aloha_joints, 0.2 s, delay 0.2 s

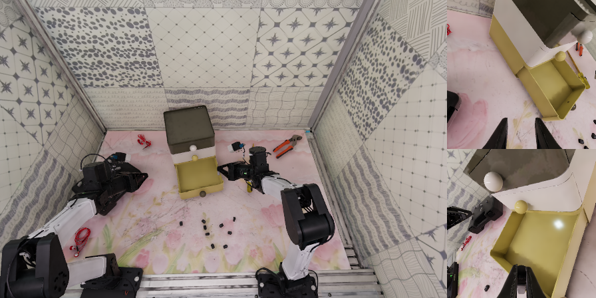R joints 17 104 57 13 -47 15, 396 -55 136, 33 86 -39, 59 -51 -63, 11. L joints 10 72 35 -3 37 -3, 341 258 144, 70 -50 -51, -29 -85 44, 31. Camera -91 -79 908, 61 2 -79, 4 -100 1
[0.171, 1.257, 0.610, -0.053, 0.644, -0.047, 0.34, 0.300, 1.819, 0.993, 0.230, -0.814, 0.266, 0.12]

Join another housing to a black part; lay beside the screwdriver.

[0.357, 1.348, 0.967, -0.760, 0.227, -0.250, 0.34, 0.310, 1.845, 1.335, -0.608, -0.381, 0.373, 0.00]
